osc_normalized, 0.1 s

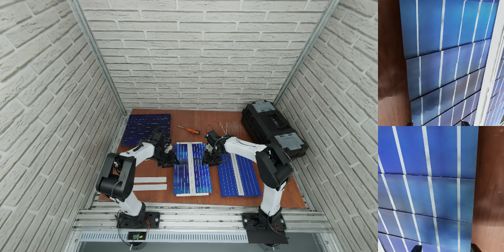R 281 -42 43, -6 34 -94, 0 -94 -34, 40. L 272 144 57, 1 -57 -82, 8 -82 57, 40. Camera -122 63 878, 64 0 -77, 1 -100 0

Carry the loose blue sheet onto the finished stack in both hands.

[-0.003, -0.077, 0.017, 0.000, 0.000, 0.000, 0.14, 0.008, -0.077, 0.022, 0.000, 0.000, 0.000, 0.15]
